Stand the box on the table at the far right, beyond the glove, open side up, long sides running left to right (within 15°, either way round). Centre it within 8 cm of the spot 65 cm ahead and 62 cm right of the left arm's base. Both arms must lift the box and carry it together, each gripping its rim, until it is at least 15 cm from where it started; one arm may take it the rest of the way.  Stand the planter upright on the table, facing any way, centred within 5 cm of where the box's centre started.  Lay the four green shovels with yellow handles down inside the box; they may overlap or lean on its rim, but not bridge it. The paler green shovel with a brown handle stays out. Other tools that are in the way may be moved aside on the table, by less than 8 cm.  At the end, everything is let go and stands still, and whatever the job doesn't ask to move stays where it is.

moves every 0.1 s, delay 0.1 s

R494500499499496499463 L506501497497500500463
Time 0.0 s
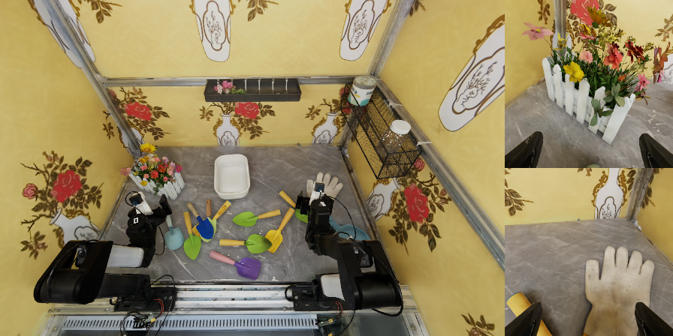C551 R564690374516529594599499483091 L394686368477517596596487525090

R488501497497492497463 L512501494495500499463
R475501494493480493479 L527503485486499498479
R464499492491470489500 L536506477477497496500
R455498491488459486500 L544514470463495496500
R451499491485452484500 L542527462451491497500
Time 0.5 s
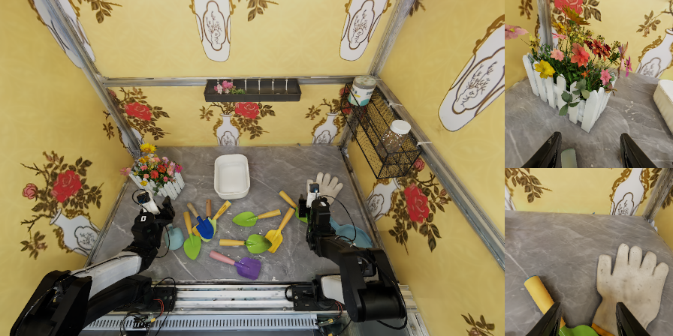C551 R558690373501535594600493502054 L407681365486523596597484518054

R452500490483448482500 L540544454442489500500
R452504485482445481500 L543551445439490501500
R452508480480444481500 L535548444447489502500
R454513476478443481500 L524544447457489503500
R456515472478444482500 L502534458472489504500
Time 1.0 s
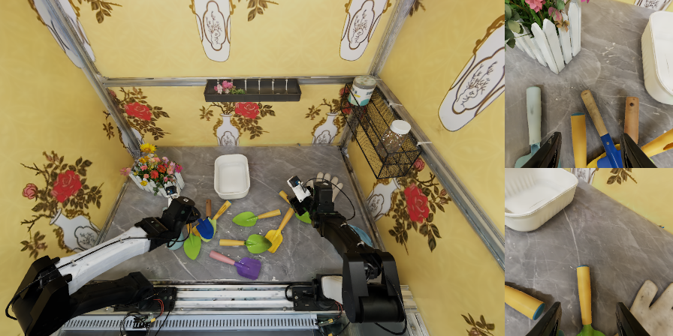C551 R541687375460556572577478560054 L430690356489570571597492524054

R456513469478443482500 L489523471484490504500
R453513464478443483500 L488510484493493502500
R453512462477444483500 L492503492497495502500
R458517460479450485500 L494502495498497502500
R464521460480456486500 L494501496498498502500
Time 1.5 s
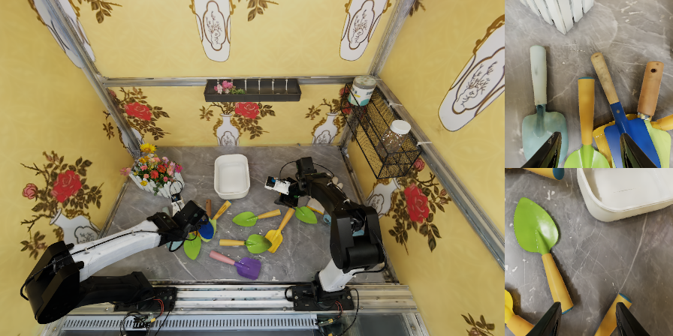C551 R521691374444579523517484597054 L430697348482580557595498532054

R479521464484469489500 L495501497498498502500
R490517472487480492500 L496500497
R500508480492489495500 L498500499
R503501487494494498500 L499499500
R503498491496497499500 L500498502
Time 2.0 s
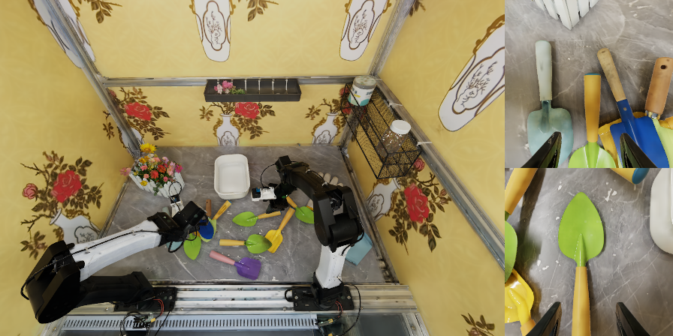C551 R511698366450586494482497598054 L429698347480582554594501534054

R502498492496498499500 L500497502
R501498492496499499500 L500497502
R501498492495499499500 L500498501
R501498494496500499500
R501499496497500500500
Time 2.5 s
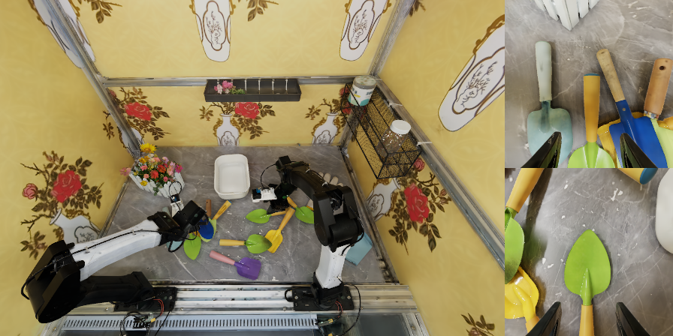C551 R512698365450586492481498598054 L429697347480582554594500534054

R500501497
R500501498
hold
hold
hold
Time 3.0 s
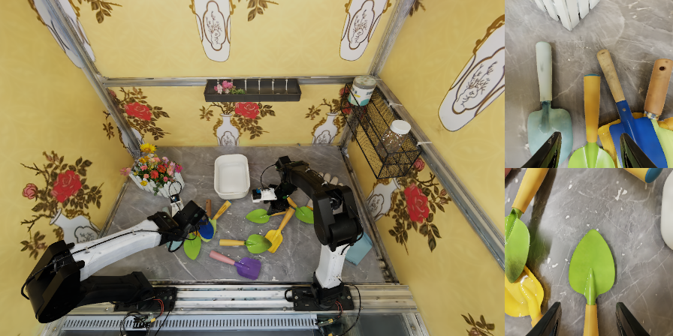C551 R512698364451587490480501598054 L429697347480581555594501534054

R503501502499499496490 L498502506500500500491
R508501504497498492490 L496505512500500500491
R519505507494497481494 L495514522500501500494
R529509508490496472500 L495524530
R532519505489495470500 L498534528
R531528500489495472500 L502542521500504498500
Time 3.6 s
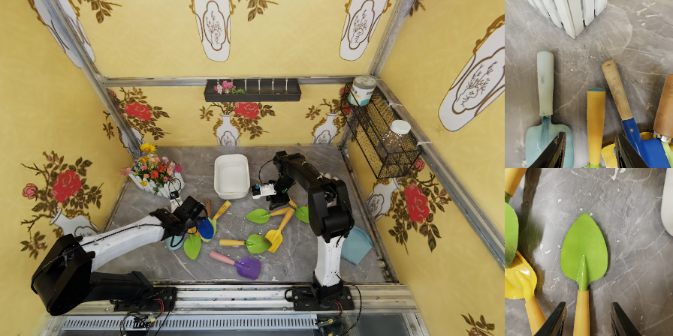C551 R515699370464592485479508598044 L426701353476581554593503537045

R524536492491496479500 L505542513501505497500
R517537492495497486500 L507537511502504496500
R510534494498498492500 L507528510502503495500
R506533496500499495500 L506521509502502495500
R503528499501499497500 L505515506502502496500
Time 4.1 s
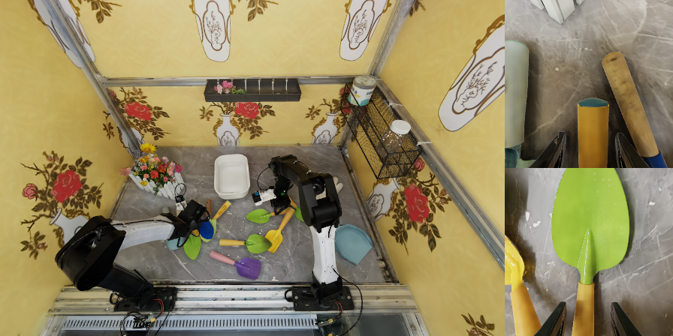C551 R521712368483595475479522595044 L425714357476581554594504535045

R502524500 L503513502501502497500
R501518500 L501513498499502498500
R501519500 L500513495497502498500
R501519500 L499513494496502499460
R501518500 L499513493496502499460
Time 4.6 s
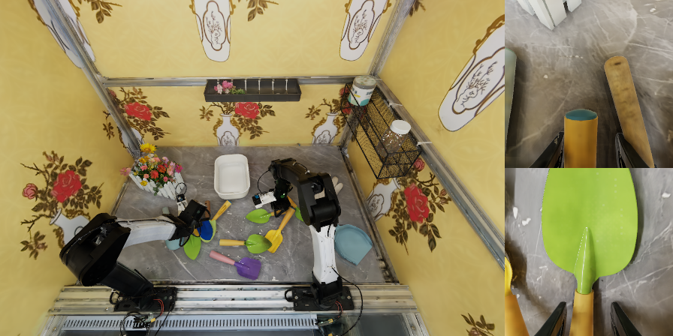C551 R522715368483595474479522595044 L426715360478579558594500535036

R501519500501499498460 L500512493496502499474
R501519500501499498460 L499510493496502499476
R502515497499500497478 L500503488495502499476
R502512496499500497482 L500496482495502499476
R497505500499500497482 L501479475495501499490
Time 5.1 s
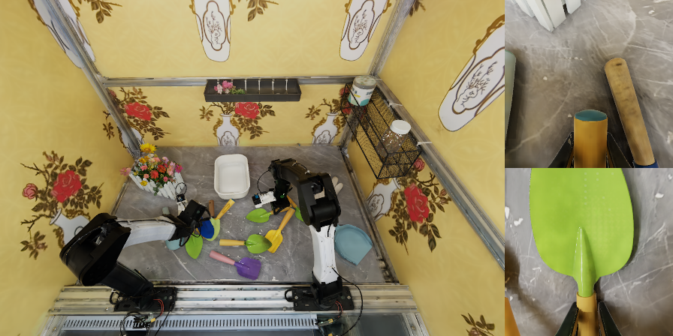C551 R521716369483596476478520596020 L426715360479579558594500534024

R492499503499500497482 L502462471496501499490
R482484509500506498490 L508446488
R475469514500512500490 L512437506
R476453515501523502490 L519447532
R480442511501532505490 L523461545
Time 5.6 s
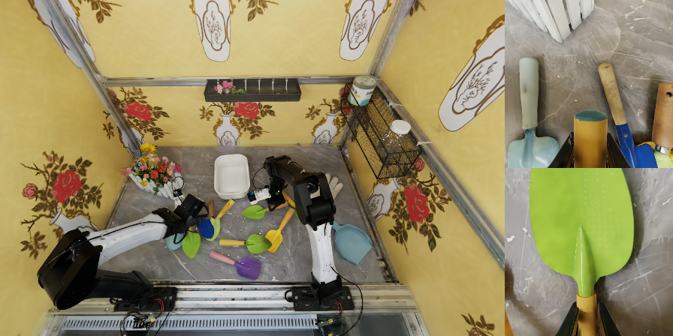C551 R516712373483596479482518597020 L430698358481580557594498533024

R487451504499531505490 L527481556497501502490
R489456501499527504490 L527491563497501503490
R492463502501518504490 L530491568500504502490
R494470501502511504490 L533489572503507501490
R496475499502506503490 L534487572505510501490
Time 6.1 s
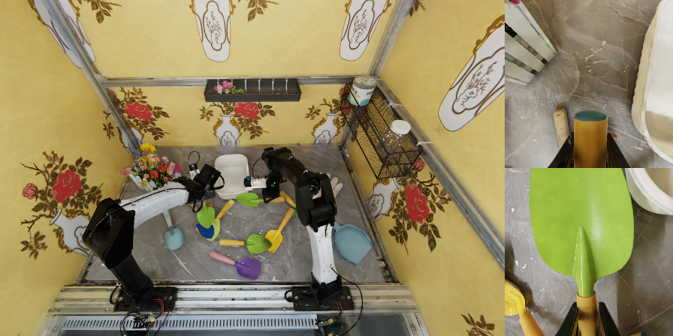C551 R512704377476596484510518598020 L442693383480581555594501533024

R497476499502504503490 L534487574507513501490
R497476499503503503490 L535487576508514502490
R497476500503503503490 L537487577509515502490
R497478501503502503490 L536486574509514501490
R498485501502501502490 L534485569508513501490
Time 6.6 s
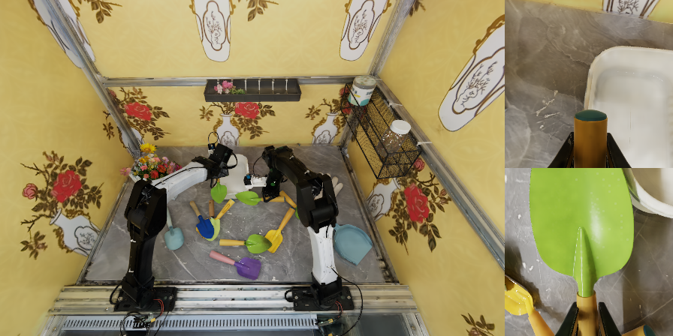C551 R512700377474596486513518597020 L456692412487577563598501520024

R499495500 L524486549506509501490
R500502498 L515490532503507501490
R501504499 L506494512500504501490
R500504500 L503494505
R500504500 L501495502
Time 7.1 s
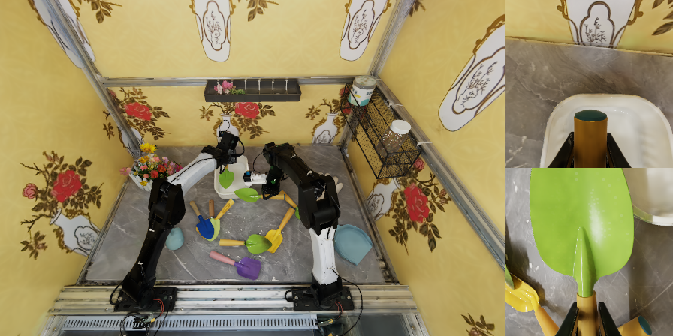C551 R511696377473595487514517598020 L464690429492573568599501511024

R500504500 L501494503
R500504500 L501493504
R500504500 L502493505
R500504500 L502493504
R500504500 L501496503
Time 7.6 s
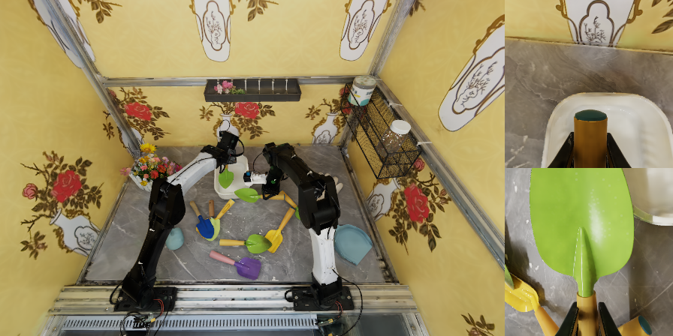C551 R511696377473595487514517598020 L464689429493573568600501510024

R500504500
R500503500
R500503500
R500503500
R500503500
R500503500
R500503500
R500503500
R500502500
hold
